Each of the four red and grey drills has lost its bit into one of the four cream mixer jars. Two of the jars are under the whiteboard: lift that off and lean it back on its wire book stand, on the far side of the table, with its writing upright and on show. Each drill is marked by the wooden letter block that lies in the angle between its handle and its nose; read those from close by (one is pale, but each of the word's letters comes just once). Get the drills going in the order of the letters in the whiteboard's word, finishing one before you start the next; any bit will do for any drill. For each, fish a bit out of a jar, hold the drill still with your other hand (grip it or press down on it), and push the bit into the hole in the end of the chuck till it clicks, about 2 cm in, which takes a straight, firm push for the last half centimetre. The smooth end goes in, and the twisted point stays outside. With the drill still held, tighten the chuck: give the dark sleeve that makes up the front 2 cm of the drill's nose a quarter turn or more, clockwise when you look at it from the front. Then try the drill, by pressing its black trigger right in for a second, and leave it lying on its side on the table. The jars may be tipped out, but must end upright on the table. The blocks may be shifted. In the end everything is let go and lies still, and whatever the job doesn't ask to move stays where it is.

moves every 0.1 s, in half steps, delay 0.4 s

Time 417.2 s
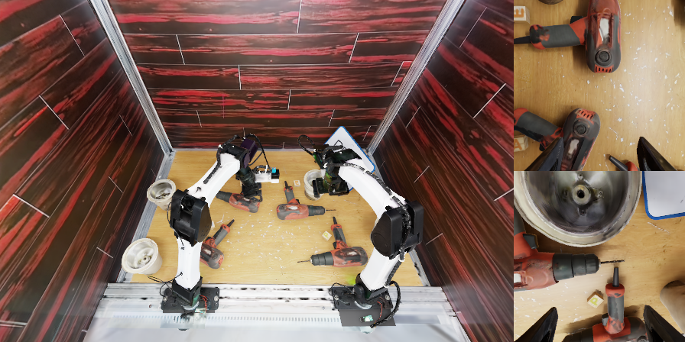C551 R570686369517597515599483500078 L501684370542591497505494400063

R467520502494502495500 L406466503510500512500
R475520502494502495500 L423468502509498510500
R477522501494502495500 L422466500509500510493
R477520501494502495500 L422468498509500510493
R470520503494502495500 L408468500510500512500
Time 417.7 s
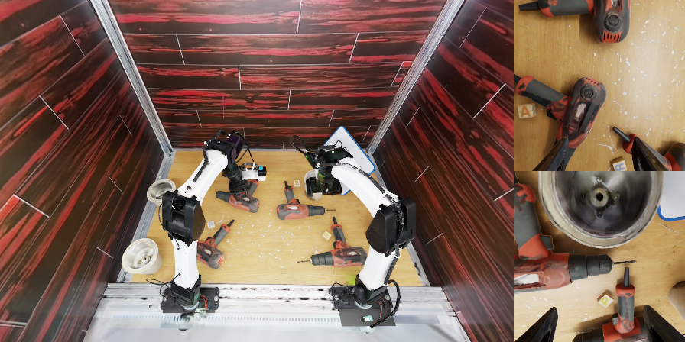C551 R564686370516598515599484500078 L487682372536593499509496400055

R476522503494502495500 L424470499509498510500
R477524501494502494500 L424472497509498510493
R475524502494502494500 L422472498510500512493
R468522504496502495500 L409472498508500512500
R478522503496502493500 L424472497507498510500
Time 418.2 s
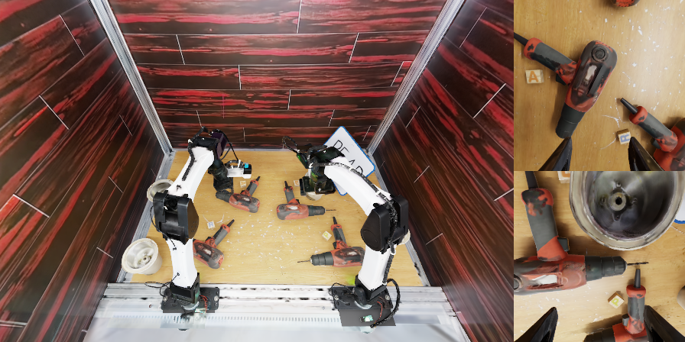C551 R557686371515598516599485500078 L471681375530595502513498401049

R480524502496502493500 L424474497507498510493
R478524505496502493500 L423478495506500513493
R472526505496502493500 L411480497507500515500
R480526504496502493500 L425482496506498511500
R482528504498502492500 L425486495504498511493
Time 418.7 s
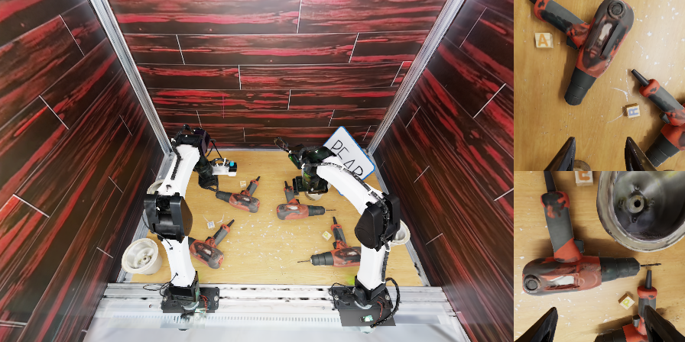C551 R551686371514598517599486499078 L457679377523597505516501401041

R481528506498502492500 L423490495504500511493
R474528510498500492500 L410492499504498513500
R480528509498500492500 L426494498502498512500
R484532509498500492500 L427500500500498513493
R485534513499500492500 L425506501500500513493
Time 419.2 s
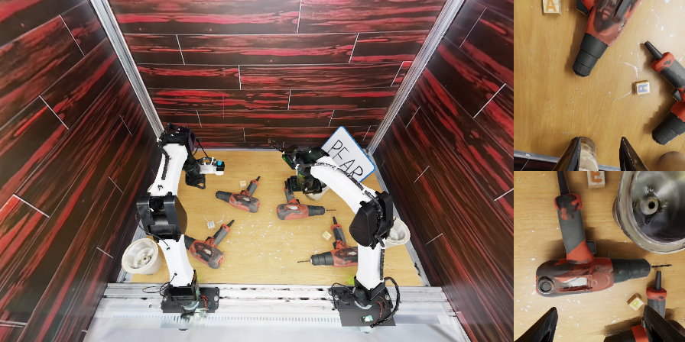C551 R546687372514598517599486499078 L443678378517598508518505402031

R479538519500500494500 L410510501500498513500
R484536516499500492500 L424508499499498511500
R486542521502500493500 L423508503502498512494
R488544527505500494500 L425512509502500512494
R486550534505498494500 L411516511504498513500
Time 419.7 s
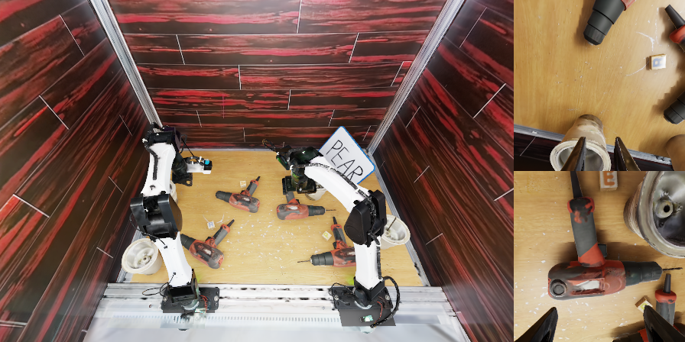C551 R541689373513598518599487499078 L429677379509599511521508403023

R490548528502498493500 L425514509504496511500
R496554527502498493500 L429520508502496512500
R500554527502498493500 L438522511501498510500
R502554527502498493500 L440526511501500508500
R507558523499498490500 L438526509501498508500
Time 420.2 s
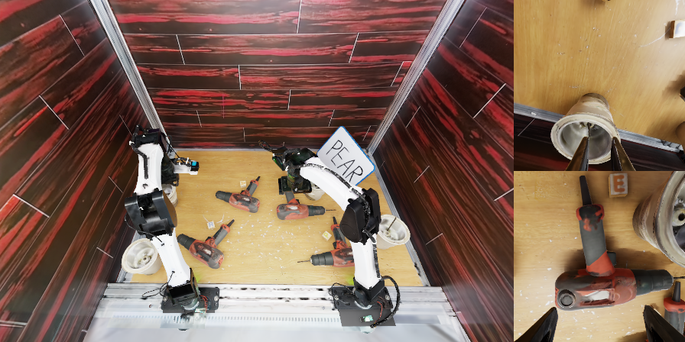C551 R538692376512597519599487499078 L414680380502599511524510404018

R510558518496498489500 L447518506502498508500
R512556513496498489500 L459514505502498506500
R516554510496496489500 L468512504
R517552507496498489500 L473514500
R517548507496498489500 L474516498499498503500
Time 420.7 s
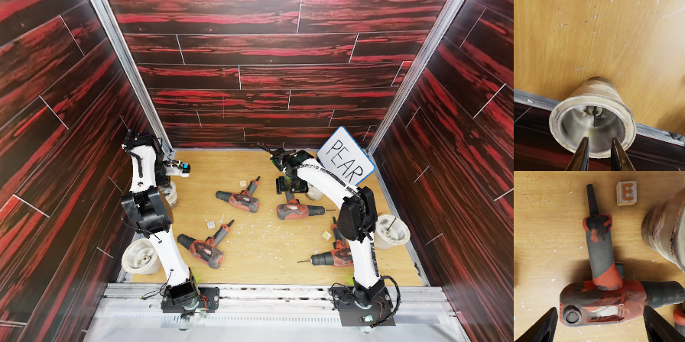C551 R536696379511597521599489499078 L404685382498599510526510404018

R518546509496498489500 L474516498
R519546508494498489500 L475518495
R519548508494498487500 L475518495
R519546507494498487500 L480512496
R518542503494498489500 L486508494
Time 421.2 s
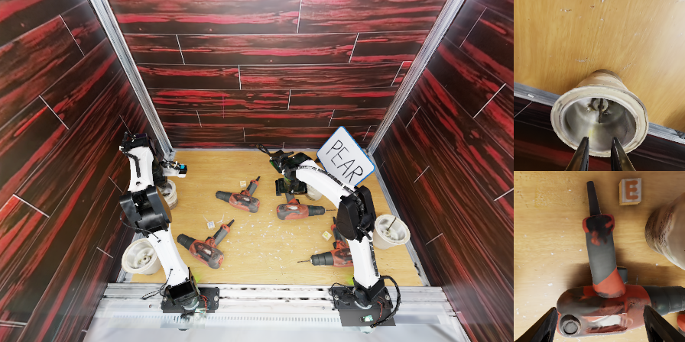C551 R536700379512597521599488500078 L400687383496599511527511404018

R516538503494498489500 L489508493
R516536503497498490500 L491508492
R516534503497498490500 L491508492
R513530502495498491500 L491508492
R509520503498500494500 L493508492
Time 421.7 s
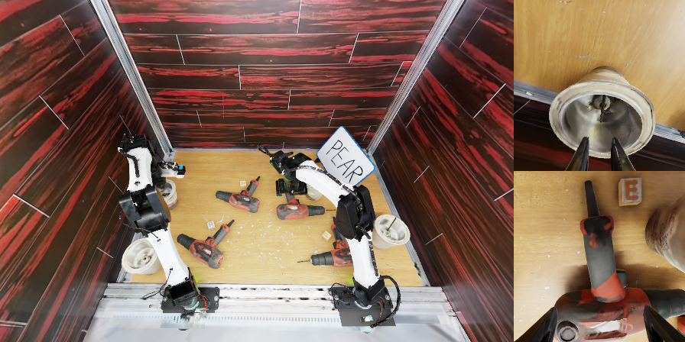C551 R536701380512597521599487500078 L397689383495599511528512405018

R503508503 L494508494
L499504496
R500496500
hold
hold
